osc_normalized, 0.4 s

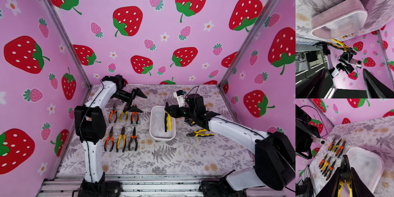R 380 -58 179, 54 68 -50, 44 -73 -52, 28. L 389 90 218, -18 -89 -43, 92 -30 25, 87. Camera -49 63 797, 64 0 -77, -1 -100 -1

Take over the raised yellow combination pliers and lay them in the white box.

[-0.010, 0.161, 0.145, 0.296, -0.549, 0.329, 1.00, 0.014, -0.006, 0.026, -0.043, 0.072, 0.032, -0.89]
